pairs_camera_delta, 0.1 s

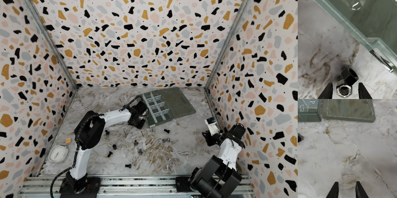R 338 205 829, -25 -7 97, 94 -26 23, 25. L -70 183 971, 12 44 89, 89 35 -29, 35. Camera 883, 1 -65 -76

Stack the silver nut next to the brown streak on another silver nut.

R: position x=+0 y=+0 z=+0 rotation rx=+0.1 ry=+0.1 rz=-0.1 grip=+1 | L: position x=-5 y=+9 z=+3 rotation rx=-1.0 ry=-1.0 rz=-0.4 grip=+1
